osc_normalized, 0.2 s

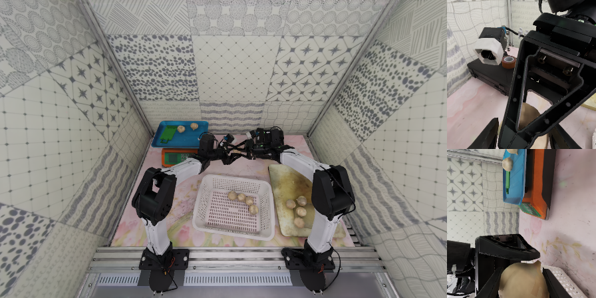R 442 -15 193, 20 92 -33, 5 -34 -94, 42. L 438 -14 186, 36 -89 -27, -93 -38 1, 55. Camera -46 60 799, 63 0 -77, 0 -100 0

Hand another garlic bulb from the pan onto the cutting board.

[-0.038, -0.037, 0.003, -0.009, -0.002, 0.036, 0.21, -0.027, 0.030, 0.011, 0.004, 0.009, -0.023, -0.61]
